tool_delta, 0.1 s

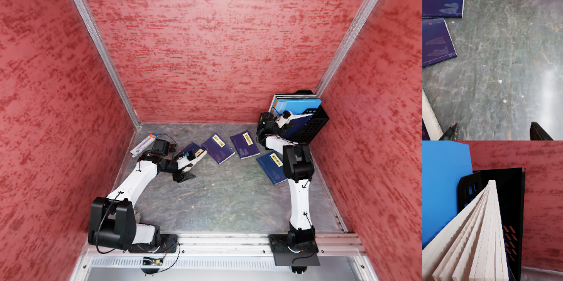R 451 672 665, 97 0 24, 24 7 -97, 14. L -85 718 396, 74 65 18, 25 -2 -97, 58. Camera 883, 1 78 63, 100 -1 0

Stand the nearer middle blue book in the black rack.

R478504499501500498486 L500500500500500500501
